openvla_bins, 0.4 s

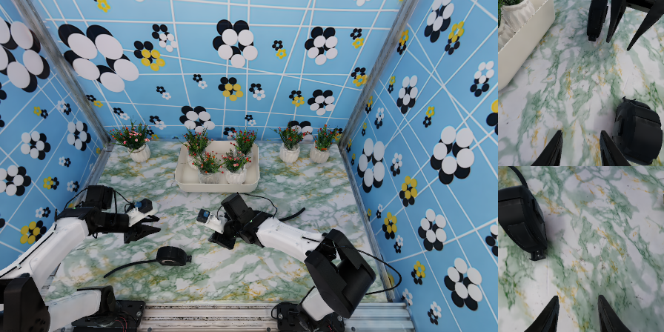R -119 231 817, -68 34 65, 23 -75 62, 38. L -306 193 793, 72 21 66, 33 74 -59, 37. Camera 873, 3 -62 -78

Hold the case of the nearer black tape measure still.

116 161 125 131 108 112 105 118 157 118 134 150 140 103
